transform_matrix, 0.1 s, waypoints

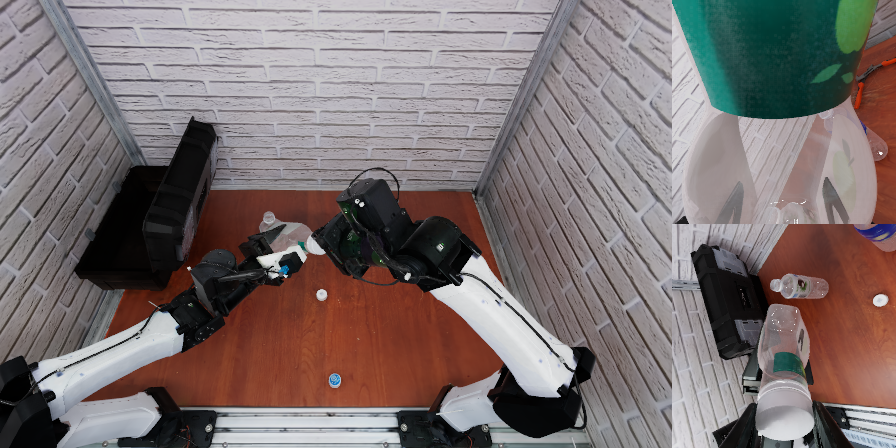R 240 -39 383, 53 55 -65, -33 -58 -75, 40. L 310 41 293, 80 -60 -8, -43 -47 -77, 59. Camera -131 -51 893, 63 -1 -78, 0 -100 2
right matrix: 0.784 -0.327 0.528 0.240 -0.608 -0.577 0.545 -0.039 0.126 -0.748 -0.651 0.383; gripper: 0.040
left matrix: -0.420 -0.430 0.799 0.310 -0.651 -0.470 -0.595 0.041 0.632 -0.771 -0.082 0.293; gripper: 0.059

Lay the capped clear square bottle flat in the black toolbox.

right matrix: 0.777 -0.352 0.522 0.239 -0.620 -0.570 0.539 -0.040 0.108 -0.742 -0.662 0.380; gripper: 0.057
left matrix: -0.423 -0.427 0.799 0.310 -0.651 -0.471 -0.596 0.043 0.631 -0.772 -0.079 0.291; gripper: 0.047
